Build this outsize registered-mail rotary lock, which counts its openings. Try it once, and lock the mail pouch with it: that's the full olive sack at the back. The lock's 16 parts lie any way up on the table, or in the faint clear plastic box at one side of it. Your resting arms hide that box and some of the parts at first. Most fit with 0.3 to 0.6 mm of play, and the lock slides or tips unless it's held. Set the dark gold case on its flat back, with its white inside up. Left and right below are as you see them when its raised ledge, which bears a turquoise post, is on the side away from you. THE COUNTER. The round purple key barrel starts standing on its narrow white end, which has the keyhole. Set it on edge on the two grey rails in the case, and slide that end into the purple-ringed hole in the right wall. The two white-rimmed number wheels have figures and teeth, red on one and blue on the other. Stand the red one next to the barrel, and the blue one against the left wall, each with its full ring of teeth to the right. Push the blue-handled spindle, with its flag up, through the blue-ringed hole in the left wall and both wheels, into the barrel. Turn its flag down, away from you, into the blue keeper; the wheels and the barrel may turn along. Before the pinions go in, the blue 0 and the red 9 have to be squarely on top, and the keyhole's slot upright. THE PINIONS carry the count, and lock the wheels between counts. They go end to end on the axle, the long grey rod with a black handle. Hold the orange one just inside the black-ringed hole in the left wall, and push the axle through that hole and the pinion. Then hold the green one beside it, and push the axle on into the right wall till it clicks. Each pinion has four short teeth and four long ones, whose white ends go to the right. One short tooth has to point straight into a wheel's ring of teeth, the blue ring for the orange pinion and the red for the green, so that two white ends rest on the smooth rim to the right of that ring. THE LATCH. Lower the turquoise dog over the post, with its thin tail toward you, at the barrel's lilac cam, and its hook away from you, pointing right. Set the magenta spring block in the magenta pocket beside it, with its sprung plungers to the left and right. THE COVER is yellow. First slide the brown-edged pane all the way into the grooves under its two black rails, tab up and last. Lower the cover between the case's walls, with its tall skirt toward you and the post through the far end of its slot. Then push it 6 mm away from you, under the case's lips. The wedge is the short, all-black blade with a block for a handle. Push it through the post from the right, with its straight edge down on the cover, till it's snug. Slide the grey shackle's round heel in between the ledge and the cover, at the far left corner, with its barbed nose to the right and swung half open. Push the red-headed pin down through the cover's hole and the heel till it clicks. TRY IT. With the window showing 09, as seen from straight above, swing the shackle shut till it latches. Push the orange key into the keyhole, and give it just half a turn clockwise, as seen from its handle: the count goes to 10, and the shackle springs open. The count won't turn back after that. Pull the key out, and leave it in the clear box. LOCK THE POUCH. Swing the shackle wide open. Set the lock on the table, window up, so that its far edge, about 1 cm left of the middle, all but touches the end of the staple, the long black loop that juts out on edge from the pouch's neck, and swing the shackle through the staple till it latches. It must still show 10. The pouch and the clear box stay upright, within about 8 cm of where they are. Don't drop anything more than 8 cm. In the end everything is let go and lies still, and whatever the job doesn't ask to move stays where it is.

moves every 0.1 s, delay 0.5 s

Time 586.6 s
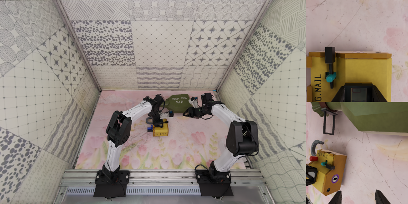C551 R558693371440576525580558517044 L514702356539592490505487401034

L501500508505499500490
L500501504
hold
hold
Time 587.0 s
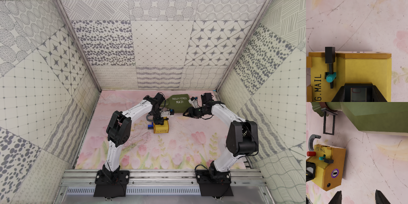C551 R558693371440576525580558517044 L515699362539592500507496400034

hold
L500501498
L499501498
L499501498
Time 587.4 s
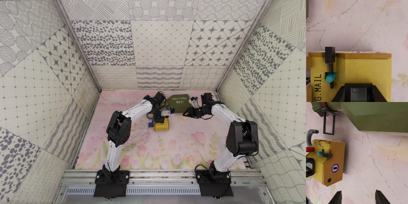C551 R558693371440576525580558517044 L515699364539592504508500400034

L499501498
hold
hold
L500497500
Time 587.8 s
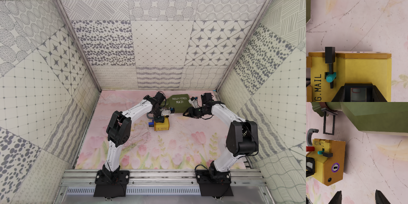C551 R558693371440576525580558517044 L516699364539592504508501400034

L500497500
L500501505
L500503509501499500490
L500504511
